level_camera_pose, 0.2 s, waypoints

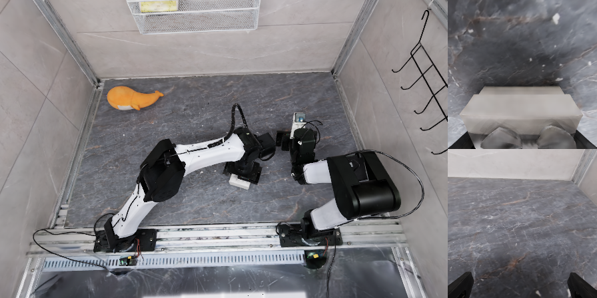R 250 756 499, 10 40 91, 99 -7 -8, 95. L 47 805 328, -3 100 -2, 95 2 -32, 78. Camera 829, -2 87 49, 100 2 0
R563689375510540591599493492095 L512701332497600498595502468078

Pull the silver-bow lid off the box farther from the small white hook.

L512700332499600500595501468073
